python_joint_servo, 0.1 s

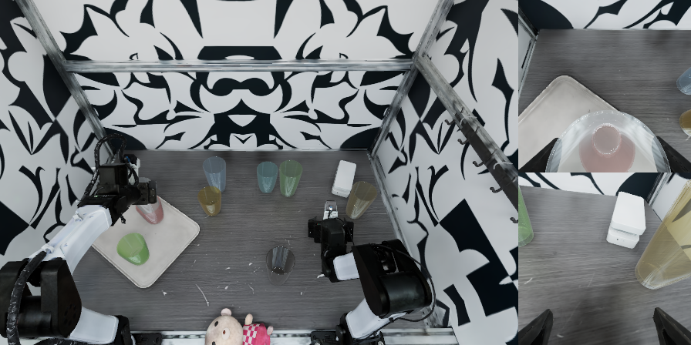R joints 9 93 19 45 21 -2, 364 -311 66, 86 -23 -46, -15 -97 20, 90. L joints 0 85 60 -17 0 0, 424 314 174, 72 2 -70, 2 -100 -1, 82. Camera -110 -50 919, 63 -2 -78, -1 -100 1
right.servo_j([0.157, 1.615, 0.326, 0.784, 0.362, -0.036])
right.gripper.move(0.090)
left.servo_j([0.005, 1.490, 1.045, -0.301, -0.004, 0.007])
left.gripper.move(0.082)

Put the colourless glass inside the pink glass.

left.servo_j([0.009, 1.531, 0.970, -0.209, 0.003, 0.005])
left.gripper.move(0.060)
